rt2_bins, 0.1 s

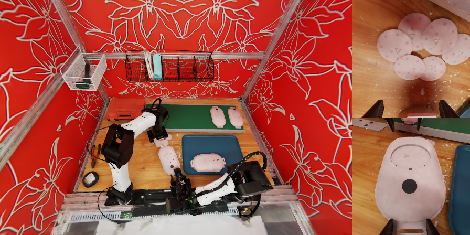R 92 41 58, 84 31 -44, 35 -94 0, 37. L 305 138 73, 0 -5 -100, 35 -94 5, 65. Camera -150 61 856, 63 -4 -78, -3 -100 2

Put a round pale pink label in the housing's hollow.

0 128 128 128 128 128 128 188 128 128 126 128 128 128 73
